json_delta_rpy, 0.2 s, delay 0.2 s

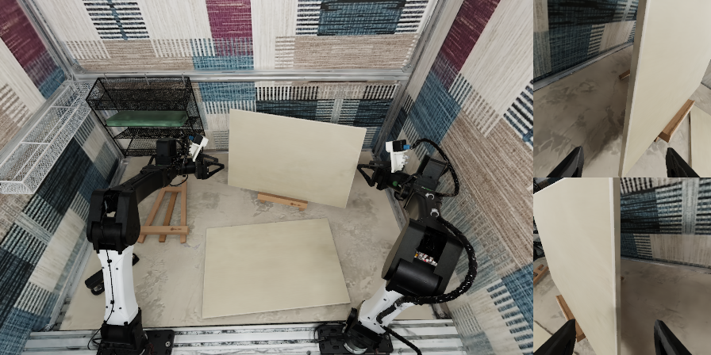R 444 -396 238, 78 57 -25, 49 -81 -33, 64. L 546 108 155, 35 -89 -29, -81 -44 38, 63. Camera -114 -63 879, 63 -1 -78, -2 -100 -1

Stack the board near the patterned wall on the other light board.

{"right": {"rotation": {"roll": 0.2, "pitch": 0.0, "yaw": 0.0}, "grip": 0.70}, "left": {"position": {"x": 0.2, "y": -0.2, "z": 0.6}, "rotation": {"roll": -0.1, "pitch": 0.2, "yaw": -0.1}}}
